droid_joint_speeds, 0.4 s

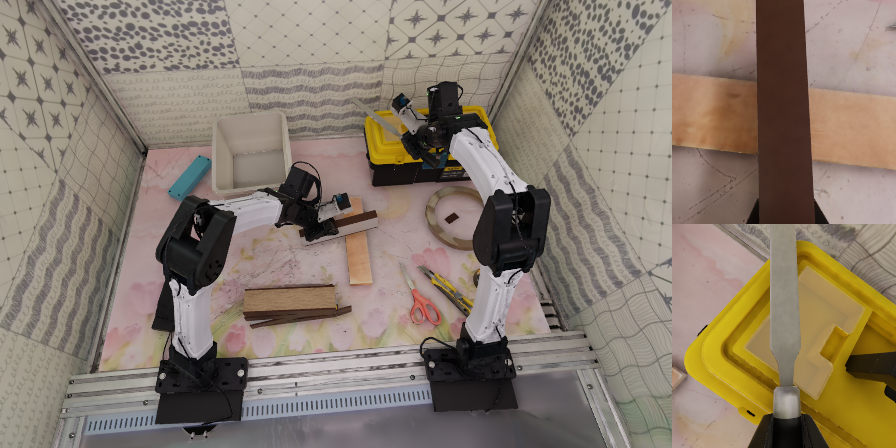R joints 8 113 104 -40 -9 -31, 525 -209 211, 61 25 -75, 58 -78 22, 18. L joints -31 117 74 -18 28 42, 358 -4 54, 12 -63 -76, -98 -18 -1, 22. Camera -158 9 920, 52 -2 -85, -4 -100 0

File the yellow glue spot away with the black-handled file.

[-0.21, -0.52, -0.71, 0.28, -0.19, -0.11, 1.00, 0.00, 0.00, 0.00, 0.00, 0.00, 0.00, 1.00]
